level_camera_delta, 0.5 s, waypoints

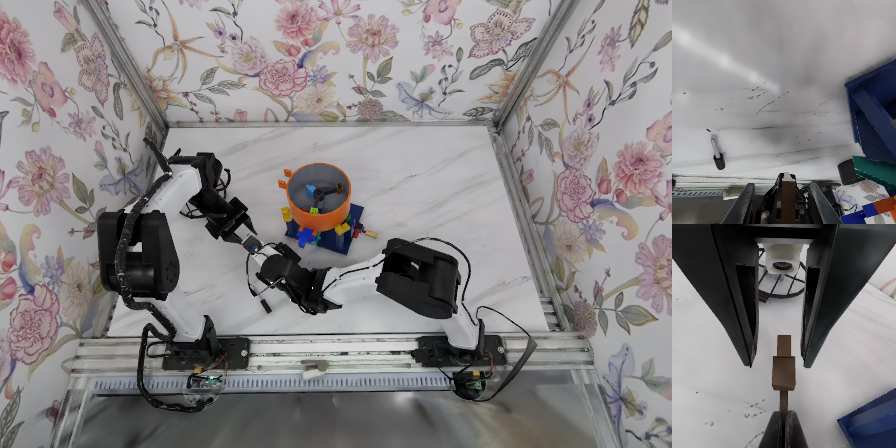R -179 817 394, -57 39 72, 68 -26 68, 4. L -220 797 423, 46 88 -15, 69 -24 69, 33. Camera 903, 0 87 50, 100 0 0

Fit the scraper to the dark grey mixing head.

R501499501500500500496 L498497506504500500501
